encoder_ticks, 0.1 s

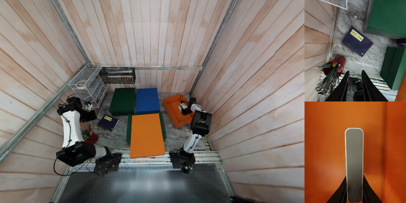R joints -17 110 76 -37 -12 -35, 413 -398 43, 36 10 -93, 31 -95 2, 27. L joints 29 77 87 -83 7 14, 240 411 239, 30 3 -95, 24 -97 4, 26. Camera -118 -50 874, 64 -1 -77, -1 -100 0
1857,3300,2909,1629,1915,1652,27,2379,2920,3033,1100,2132,2203,26

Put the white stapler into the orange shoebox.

1856,3322,2885,1656,1906,1646,39,2451,2947,3041,1040,2104,2331,25
